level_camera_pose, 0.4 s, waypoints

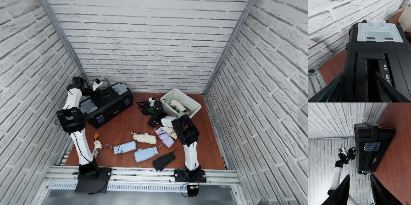R -98 738 564, -86 10 50, 8 99 -6, 46. L -413 731 683, 51 65 56, 73 2 -69, 67. Camera 915, 2 78 63, 100 -3 0
R476684391414510550508599494046 L397683421551565556573502431067

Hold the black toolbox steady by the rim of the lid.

R476686392415512551510599493046 L397686419551569552574497432067
